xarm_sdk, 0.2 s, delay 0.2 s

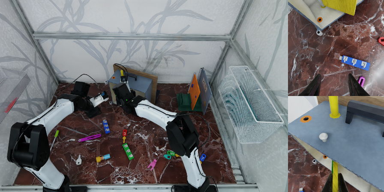R 469 44 200, 83 15 -53, 17 -99 -1, 6. L 398 198 142, 42 -27 -86, -79 -58 -20, 46. Camera -151 -43 902, 65 -2 -76, -1 -100 2
right.set_servo_cartesian([468.7, 44.2, 200.4, -179.4, -57.9, 9.3])
right.set_gripper_position(53)
left.set_servo_cartesian([398.3, 198.5, 142.4, -166.9, -27.6, -59.7])
left.set_gripper_position(419)

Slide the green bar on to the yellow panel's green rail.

right.set_servo_cartesian([469.7, 43.4, 198.5, -179.4, -58.0, 8.8])
right.set_gripper_position(0)
left.set_servo_cartesian([354.2, 194.7, 105.7, -167.1, -14.4, -68.3])
left.set_gripper_position(415)
